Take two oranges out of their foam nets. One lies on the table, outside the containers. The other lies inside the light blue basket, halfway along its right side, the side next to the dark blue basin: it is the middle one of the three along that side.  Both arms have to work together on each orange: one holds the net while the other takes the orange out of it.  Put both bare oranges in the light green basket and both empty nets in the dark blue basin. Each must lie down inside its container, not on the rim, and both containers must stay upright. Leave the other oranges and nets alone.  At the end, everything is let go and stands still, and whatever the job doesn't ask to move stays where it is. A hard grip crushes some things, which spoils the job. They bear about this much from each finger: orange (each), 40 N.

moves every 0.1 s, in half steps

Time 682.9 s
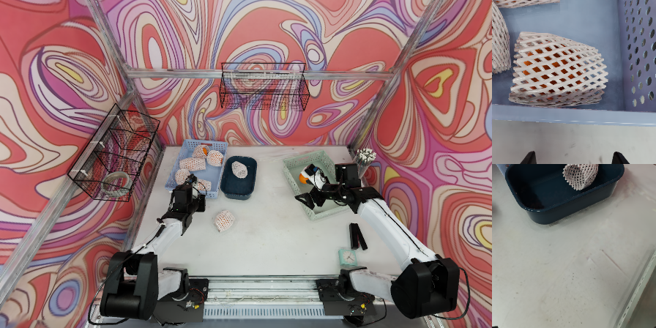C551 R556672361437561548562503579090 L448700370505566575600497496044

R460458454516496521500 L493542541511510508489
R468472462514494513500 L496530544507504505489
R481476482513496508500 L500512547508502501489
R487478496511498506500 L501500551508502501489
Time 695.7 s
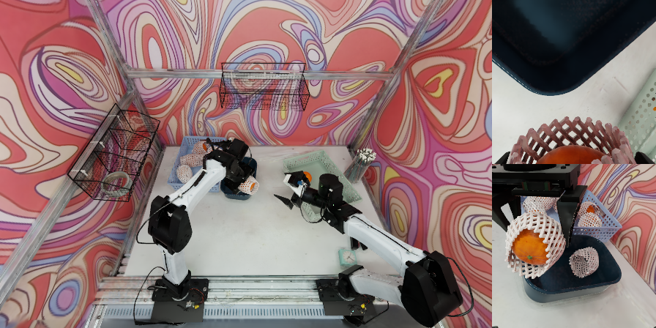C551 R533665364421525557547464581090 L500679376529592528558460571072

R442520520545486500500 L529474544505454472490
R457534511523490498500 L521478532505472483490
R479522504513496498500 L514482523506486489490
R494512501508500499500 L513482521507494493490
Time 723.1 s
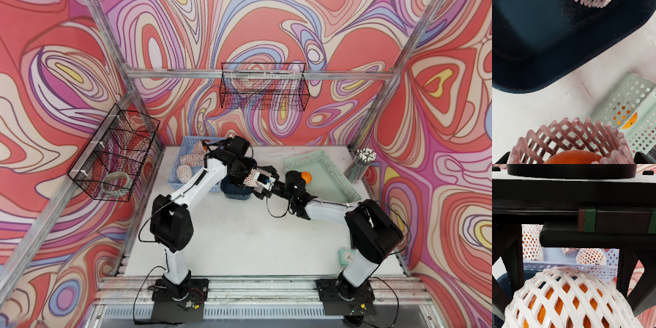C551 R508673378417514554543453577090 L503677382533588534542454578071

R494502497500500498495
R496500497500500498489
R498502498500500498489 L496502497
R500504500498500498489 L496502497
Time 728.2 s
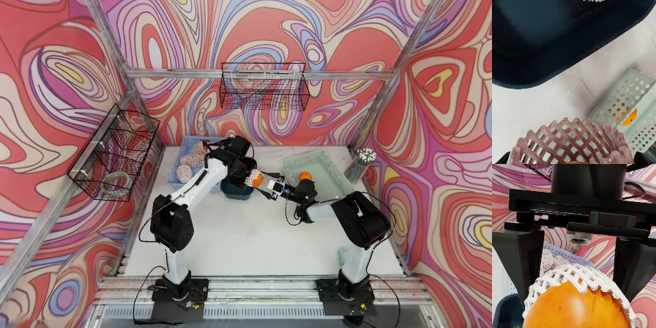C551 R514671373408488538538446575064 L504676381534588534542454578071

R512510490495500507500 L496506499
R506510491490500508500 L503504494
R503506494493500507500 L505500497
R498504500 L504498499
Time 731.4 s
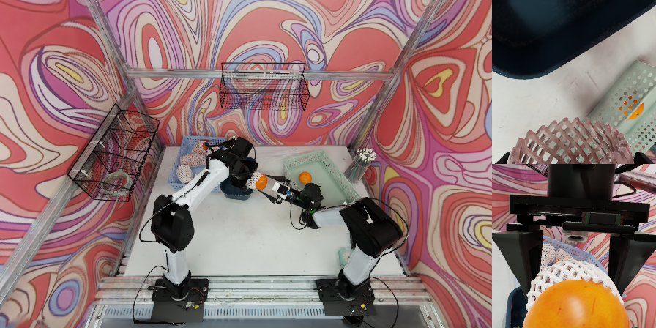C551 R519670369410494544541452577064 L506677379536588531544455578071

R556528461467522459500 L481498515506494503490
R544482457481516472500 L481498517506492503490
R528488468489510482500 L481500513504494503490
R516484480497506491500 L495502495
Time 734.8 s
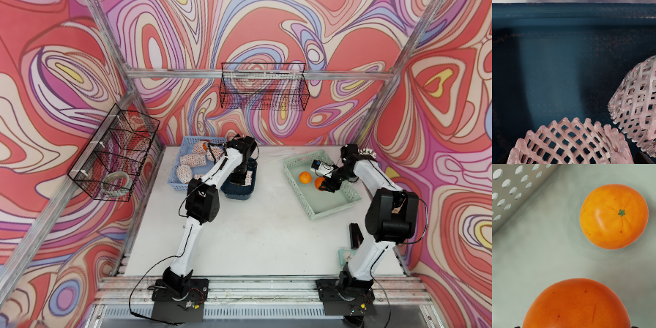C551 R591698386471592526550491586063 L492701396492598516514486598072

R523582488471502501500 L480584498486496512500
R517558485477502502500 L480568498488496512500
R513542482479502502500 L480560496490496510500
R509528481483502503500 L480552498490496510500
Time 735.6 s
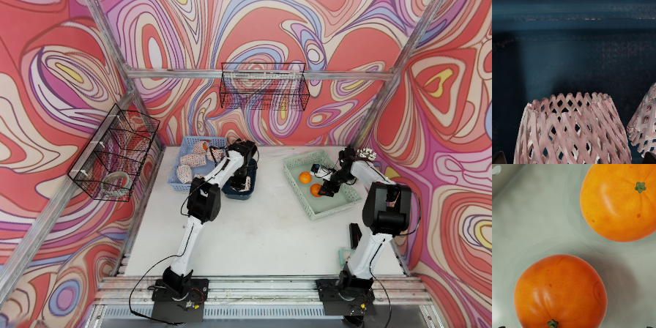C551 R593706387471593522550495586081 L492707395490599512514489598083

R504520476483502503500 L482540499492496509500
R504518476483500503500 L482536499492496509500
R500512478486500501500 L486524499495498507500
R497506481489500502500 L492508499
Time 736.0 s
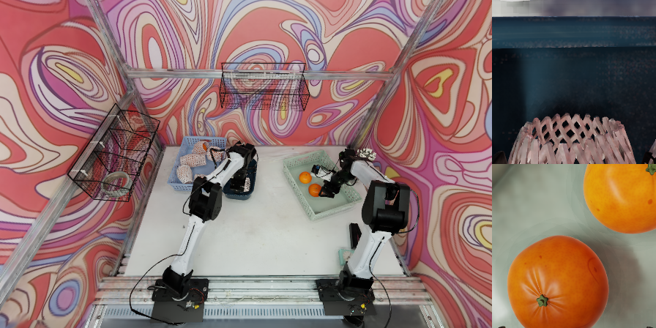C551 R594708386471594517551500586081 L490712395486599509513493599082

R496502487 L496496499
R497500493 L500492498
L500492498
L502492498
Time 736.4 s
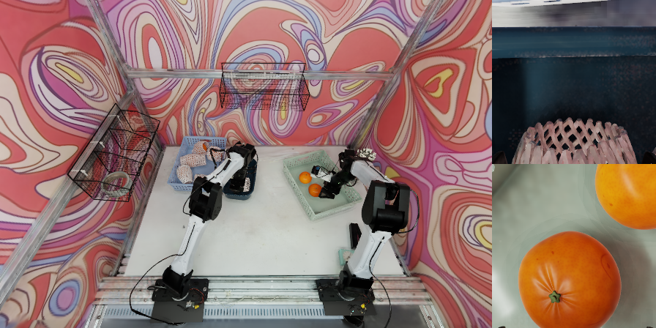C551 R594709384471594515551502586081 L489713395485599508513494599082

L502492500
L502492502
L504494503
L502496500
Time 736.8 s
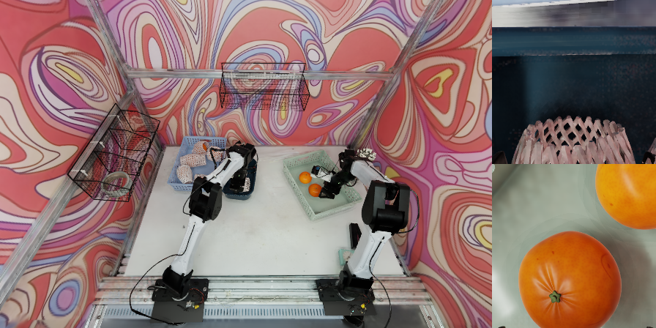C551 R594709384471594515551502586081 L489712395485599508513494599082

L502498500
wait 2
R496494497 L497494491498500500500
R494488491498502502500 L493488484496500501500
R488462488502502502500 L492460486498500502500
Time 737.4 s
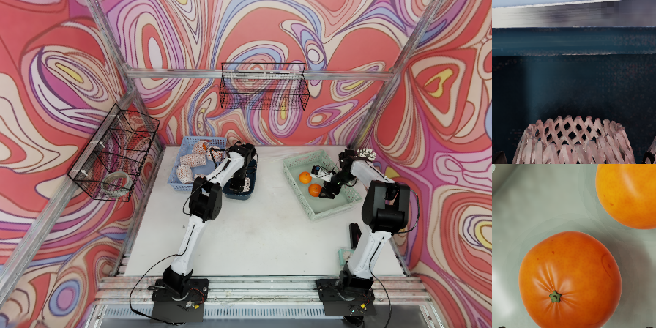C551 R594709384471594514551503586081 L489712394485599508513494599082

R482436485506502503500 L492434488502500500500
R477394484518502503500 L500392498516498493500
R471356482528500503500 L508362503528498489500
R470346476536498502500 L509346496535498484500
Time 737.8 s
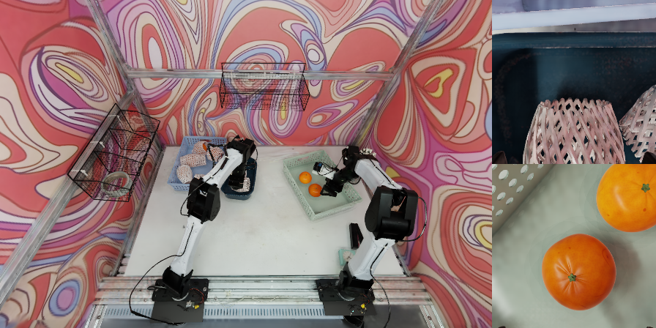C551 R592696382470593522551496586081 L489700394487598513512489599082

R473356469536498500500 L510342490540498483500
R482396464528500501500 L505380470529500487500
R489432459518502501500 L505422460518502491500
R492474466506502501500 L505466472509502496500
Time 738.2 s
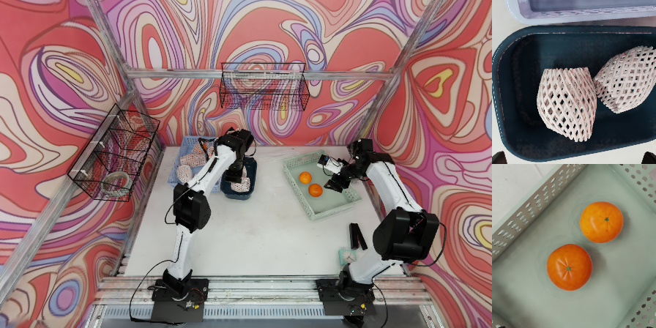C551 R590677379470588538551481584081 L488682389493597525511476596082

R494496477 L504488491
R495504485 L506492503
R494504487 L505490505
R496502489 L505490505507500497500
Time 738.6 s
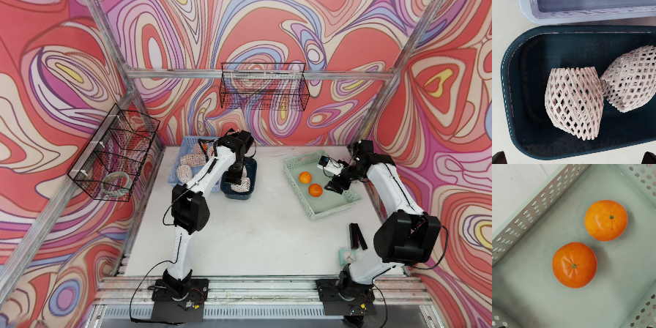C551 R590678377470588537551482584081 L488682387493597525511476596082

R495498493 L505490505505500497500
R497492495 L504490503
R496494497 L504488501
L502488500
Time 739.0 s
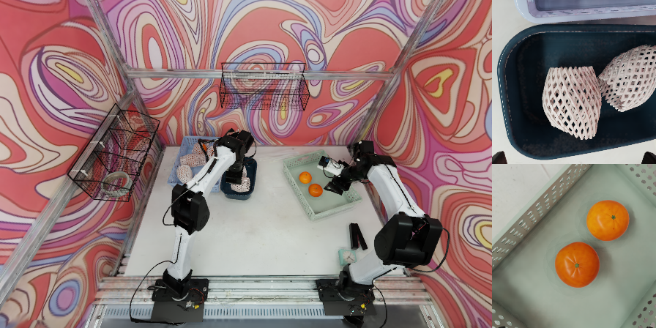C551 R590677376470588537552482584081 L489682388493597525511476596082

L502490500
L502494500
hold
hold
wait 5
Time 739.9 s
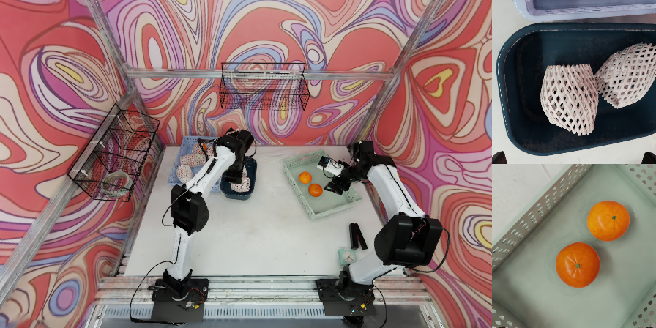C551 R589677376470588537552482584081 L489680388494596526511474596082

hold
hold
hold
hold
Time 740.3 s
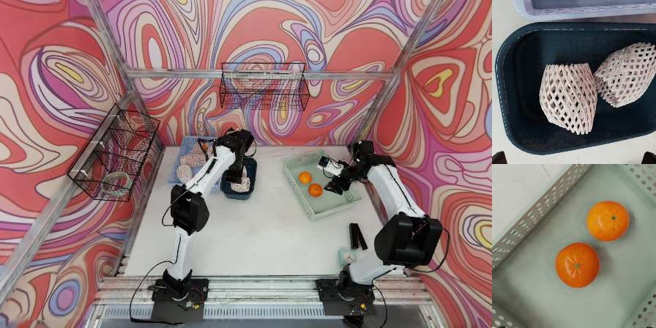C551 R589677376470588537552482584081 L489680388494596527511474596082

hold
hold
hold
hold
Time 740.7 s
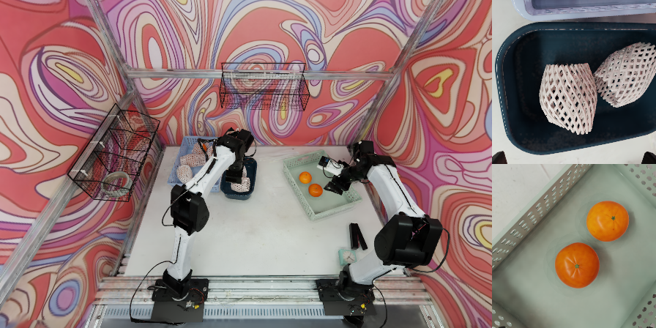C551 R589677376470588538552482584081 L489680388494596527511474596082

done
